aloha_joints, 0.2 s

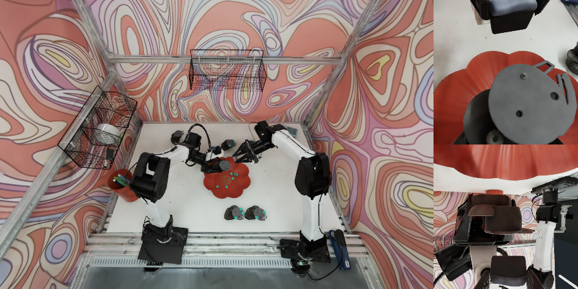R joints 25 124 107 -69 -65 94, 328 13 189, -35 84 -41, -92 -38 1, 30. L joints -12 101 61 -29 56 60, 320 90 118, 2 -86 -52, -99 -7 7, 56. Camera -143 55 895, 61 7 -79, 10 -99 0
[-0.218, 1.757, 1.064, -0.502, 0.981, 1.049, 0.60, 0.428, 2.166, 1.867, -1.210, -1.140, 1.646, 0.31]

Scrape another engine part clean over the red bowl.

[-0.218, 1.757, 1.064, -0.502, 0.980, 1.049, 0.17, 0.427, 2.167, 1.874, -1.213, -1.145, 1.643, 0.00]
